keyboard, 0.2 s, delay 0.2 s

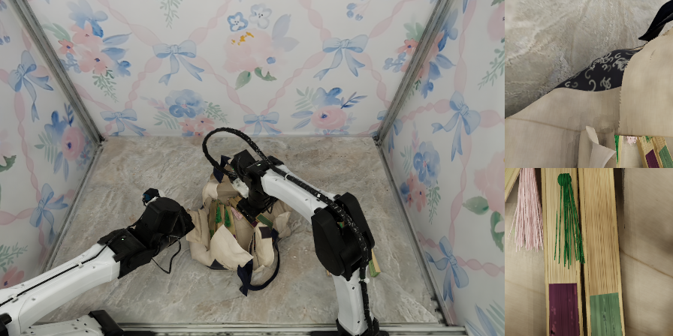R 14 790 476, -4 98 17, 73 -9 68, 68. L -183 730 415, 23 65 73, 77 -57 27, 2. Camera 876, 0 77 63, 100 0 0

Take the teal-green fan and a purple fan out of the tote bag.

R> f10 L> r1 x2
